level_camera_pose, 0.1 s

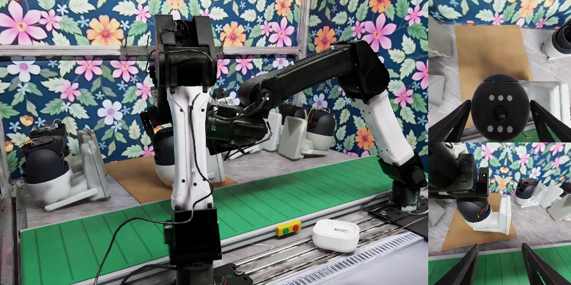R 19 235 858, -32 37 87, 91 -14 39, 70. L -128 245 967, -11 80 59, 91 -16 39, 92. Camera 411, 0 27 96, 100 -1 0
R505559464468537587591486539070 L468561492489580559591484539092

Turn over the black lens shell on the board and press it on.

L470568488491584553591485539081
